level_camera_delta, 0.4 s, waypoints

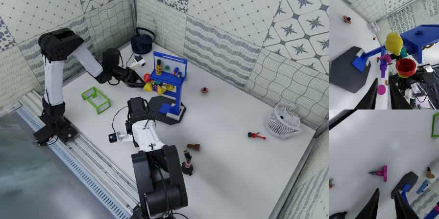R -95 769 472, -11 90 41, -22 -43 88, 28. L -97 725 709, 86 5 -51, -17 -91 -38, 23. Camera 856, 0 79 62, 100 0 0

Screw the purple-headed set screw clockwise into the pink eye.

R496541515499502500500 L500500500500500500499
